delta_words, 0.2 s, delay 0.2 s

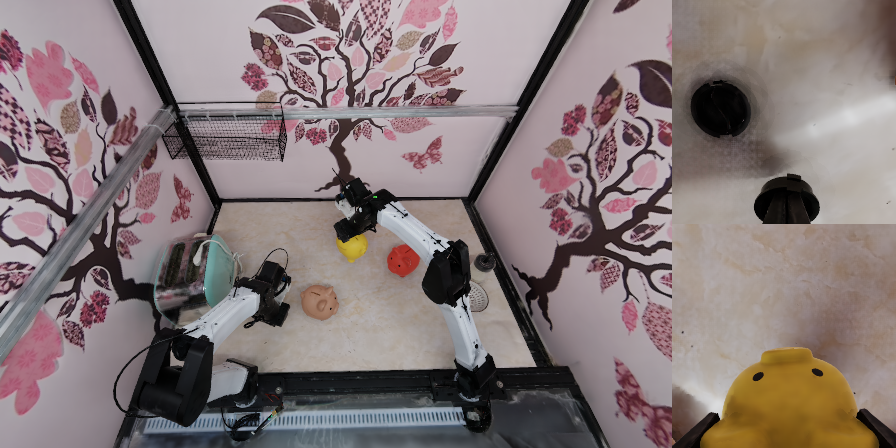R 45 727 581, -27 91 33, 83 4 56, 80. L -188 843 325, 5 99 11, 94 -1 -34, 1. Camera 883, 0 76 65, 100 0 0

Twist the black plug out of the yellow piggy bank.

R right 2 down 36 near 2 tipnear 2 ccw 1 tipright 5 close 41 L left 13 down 16 near 12 tipnear 7 ccw 7 tipleft 3 close 1
